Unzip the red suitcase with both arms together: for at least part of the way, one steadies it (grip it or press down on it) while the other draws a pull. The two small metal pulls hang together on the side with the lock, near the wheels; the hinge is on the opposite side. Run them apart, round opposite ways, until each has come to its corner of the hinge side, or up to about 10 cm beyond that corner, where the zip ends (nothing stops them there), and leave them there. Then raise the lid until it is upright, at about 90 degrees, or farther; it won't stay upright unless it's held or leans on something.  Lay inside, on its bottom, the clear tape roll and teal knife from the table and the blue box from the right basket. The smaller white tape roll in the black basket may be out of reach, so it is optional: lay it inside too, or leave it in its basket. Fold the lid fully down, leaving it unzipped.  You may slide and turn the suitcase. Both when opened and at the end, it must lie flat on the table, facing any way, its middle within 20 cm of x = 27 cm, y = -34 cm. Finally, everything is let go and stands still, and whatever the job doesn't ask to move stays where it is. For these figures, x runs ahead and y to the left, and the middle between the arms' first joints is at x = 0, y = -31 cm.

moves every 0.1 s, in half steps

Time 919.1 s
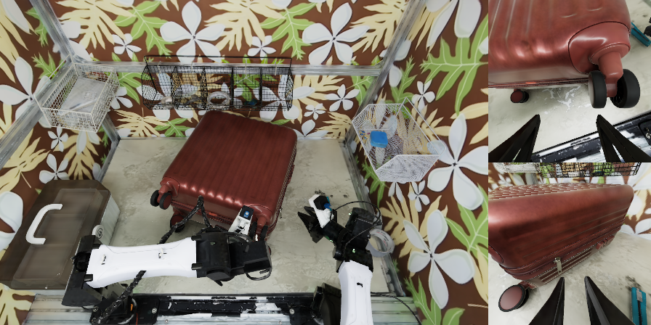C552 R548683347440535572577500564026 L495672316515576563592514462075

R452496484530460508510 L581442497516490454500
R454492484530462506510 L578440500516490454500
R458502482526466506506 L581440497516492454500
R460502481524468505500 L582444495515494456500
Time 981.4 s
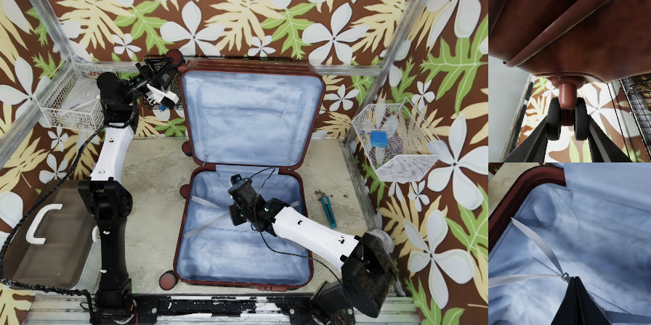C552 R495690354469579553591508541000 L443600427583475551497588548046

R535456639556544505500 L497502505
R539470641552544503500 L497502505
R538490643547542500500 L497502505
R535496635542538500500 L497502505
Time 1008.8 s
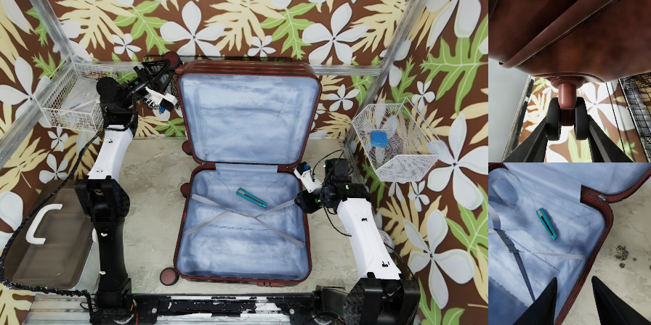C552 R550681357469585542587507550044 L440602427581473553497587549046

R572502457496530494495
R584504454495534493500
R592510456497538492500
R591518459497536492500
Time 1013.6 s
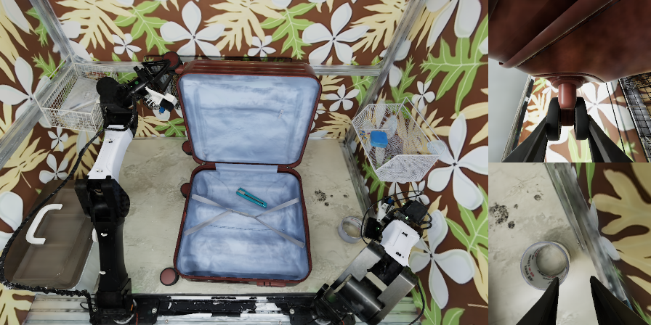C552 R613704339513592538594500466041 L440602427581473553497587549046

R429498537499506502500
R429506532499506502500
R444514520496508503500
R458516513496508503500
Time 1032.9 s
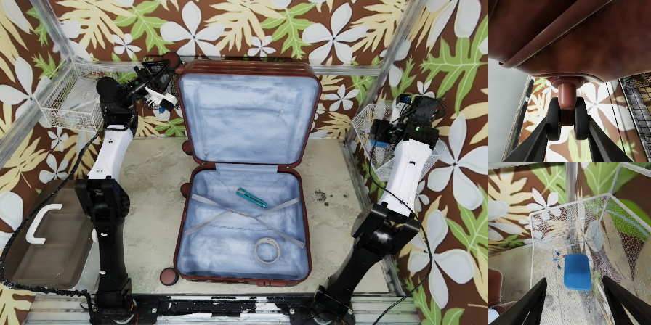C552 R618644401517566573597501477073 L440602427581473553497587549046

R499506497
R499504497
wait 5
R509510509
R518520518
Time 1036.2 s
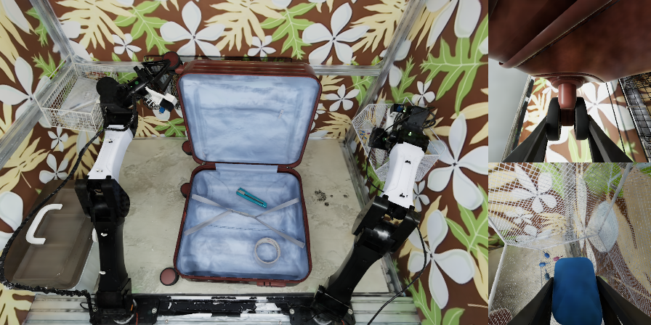C552 R621657405516569571597501477052 L440602427581473553497587549046

R500494500503500499494
R500494500503500499504
R500494500
R500494500
R500494500
R500494500
R500494500
R502494501
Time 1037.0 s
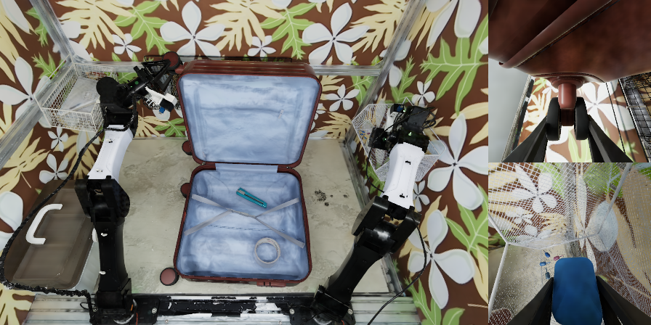C552 R621657405516569571597501477052 L440602427581473553497587549046

R501496503
hold
hold
hold
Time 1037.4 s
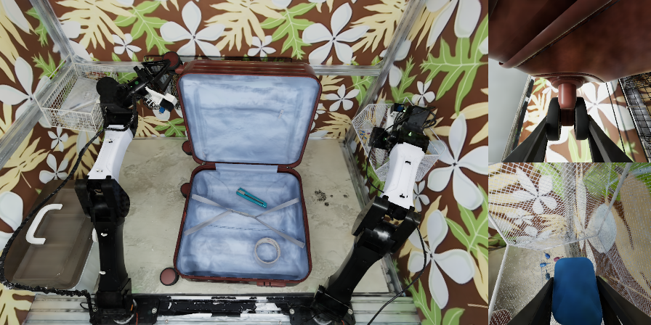C552 R621656405517568572597501477052 L440602427581473553497587549046

hold
R495472497510498498500
R490442493520496496500
R464430483519488498500
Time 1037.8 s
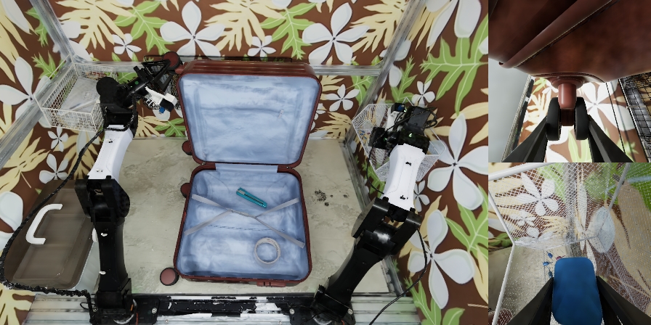C552 R620653405516565574598501478052 L440602427581473553497587549046

R445426476515480501500
R500500500500500500500
R500500500500500500500
R508502497
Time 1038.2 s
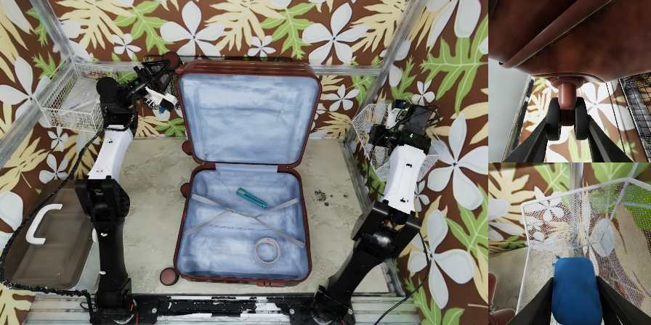C552 R618650405514562577598502481052 L440602427581473553497587549046

R506502496
R506502496
R506502496
R506502496
R506502496
R506502496
R505500498
R504500497
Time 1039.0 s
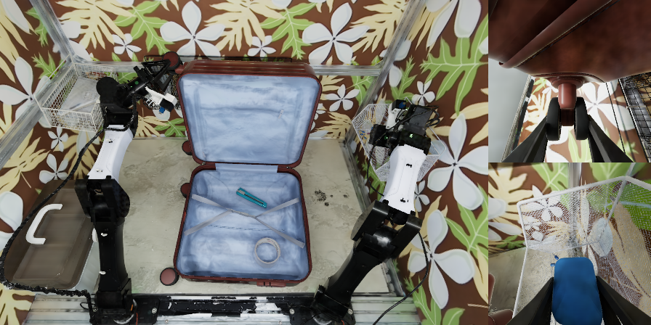C552 R619651405515562577598501480052 L440602427581473553497587549046

hold
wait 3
R496490498496500503500
R495482497491502505500
R486460498491502505500
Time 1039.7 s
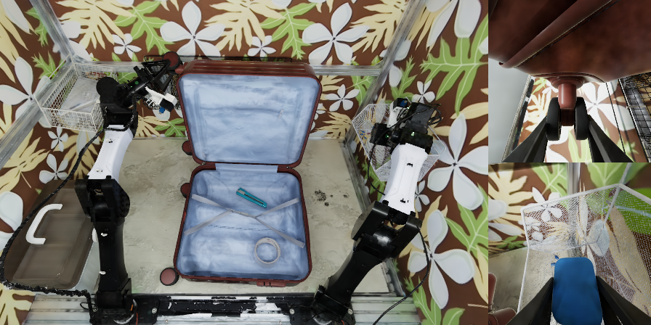C552 R619646404516562577598501479052 L440602427581473553497587549046

R478454500494500504500
R458470500492494503500
R440486500490488502500
R419500503489478499500
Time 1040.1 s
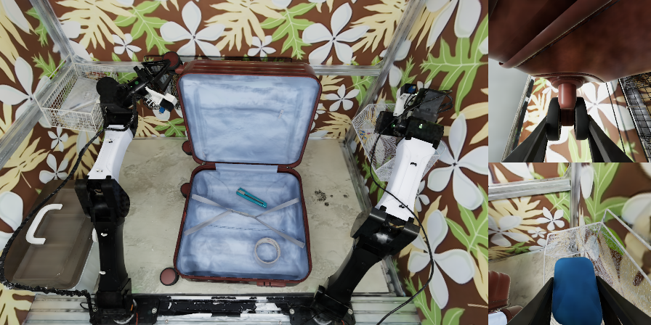C552 R614633402517559579598499480052 L440602427581473553497587549046

R407500504492470494500
R405494499496466489500
R401486483499462488500
R399484475500460491500
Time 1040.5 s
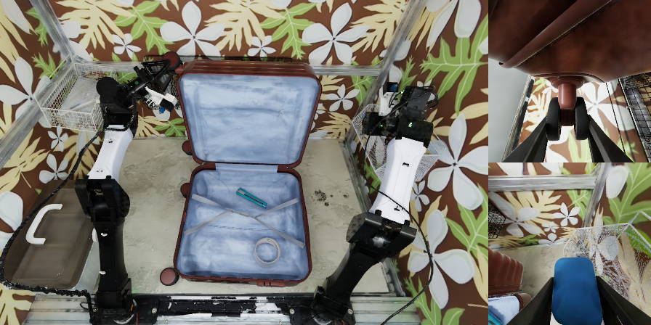C552 R602632400509560579600495493052 L440602427581473553497587549046

R396486472499458493500
R421498484497466496500
R423508476495466502500
R424514465491464505500
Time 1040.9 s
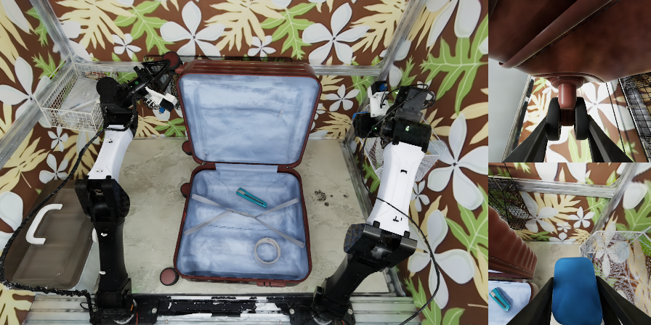C552 R592628395500559580599492506052 L440602427581473553497587549046

R413516451488460506500
R423508461493464505500
R422504454492464507500
R424508446491464509500
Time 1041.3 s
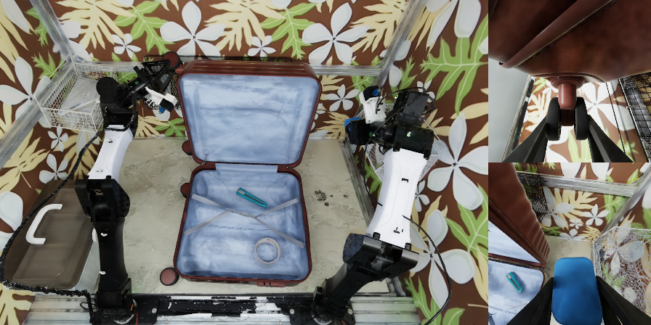C552 R583627388489561579598493519052 L440602427581473553497587549046

R420512437488460512500
R430514448489466510500
R429510445490464511500
R426512442490462511500
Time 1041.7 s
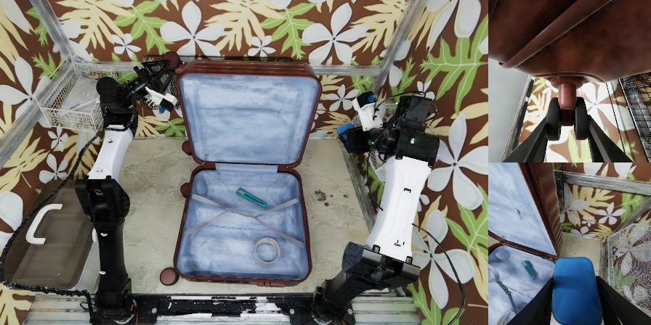C552 R575626379478562575595497531052 L440602427581473553497587549046

R420512435488460512500
R413512431490458511500
R407514431490456511500
R412518439490458511500
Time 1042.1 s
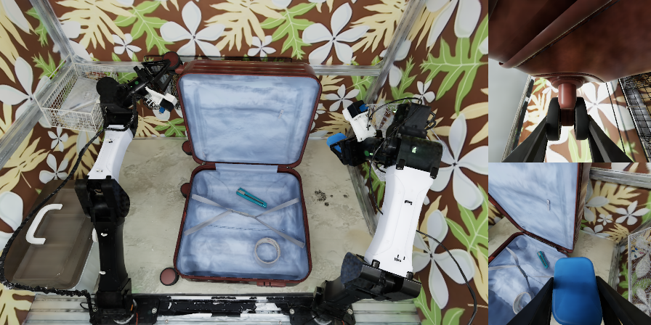C552 R566625369465564569589499545052 L440602427581473553497587549046

R411522446493458510500
R408530451493456510500
R416532457493460510500
R414534463494460508500
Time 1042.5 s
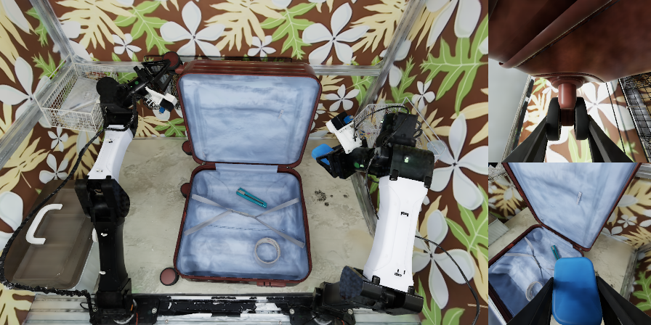C552 R554628361454564561581502559052 L440602427581473553497587549046

R412536466496460509500
R413538469497462507500
R415538474498464508500
R417540478498464508500
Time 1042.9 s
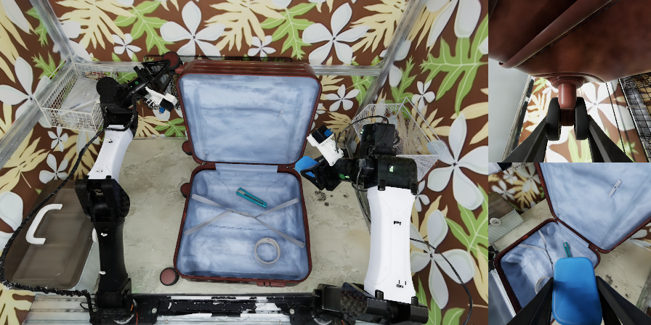C552 R543634355444565552570504571052 L440602427581473553497587549046

R413546478497464507500
R435534488497472507500
R432534489499472506500
R430534488499470506500
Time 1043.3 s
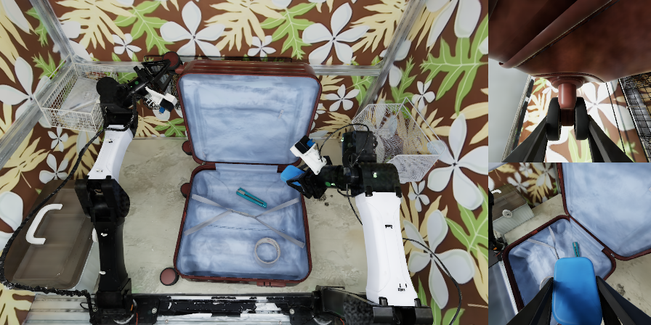C552 R533641351438565543560505580052 L440602427581473553497587549046

R415544479498466508500
R434534486497474507500
R434534486498474508500
R427532485498472508500
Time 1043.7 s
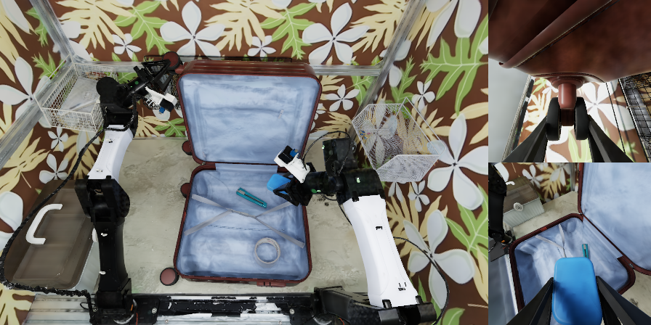C552 R523647348432565535550505587052 L440602427581473553497587549046

R413542478498466508500
R432532485497474507500
R434532486497474507500
R428534483498472508500
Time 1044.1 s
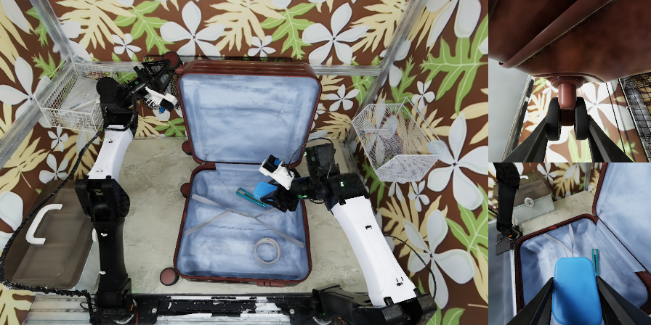C552 R514652345428564526538505592052 L440602427581473553497587549046

R412546475497466507500
R429540481495472506500
R430538484495474506500
R426544482492472507500
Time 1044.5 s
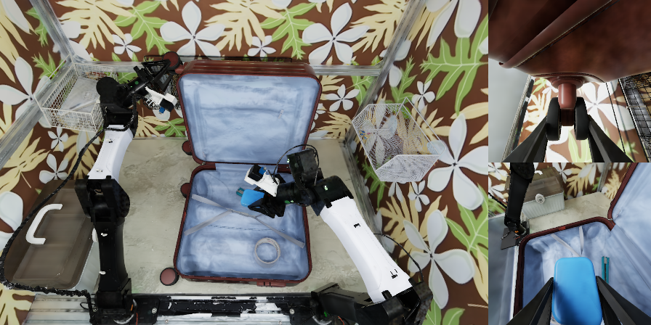C552 R504657342424563518526504596052 L440602427581473553497587549046

R412556471490466506500
R429548477488472506500
R430546475491472505500
R426544473493470505500
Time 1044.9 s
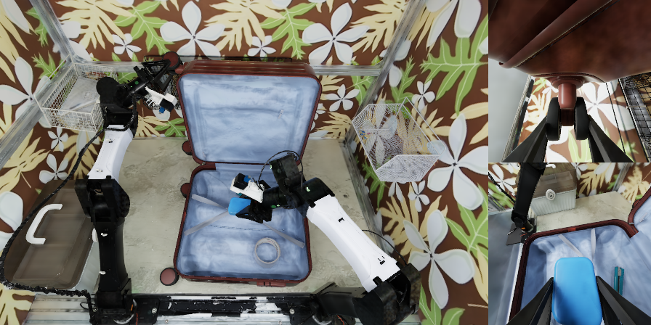C552 R495663339423563508514505599052 L440602427581473553497587549046

R415554465491464505500
R432550471489472504500
R437556474491474505500
R436560471493472505500
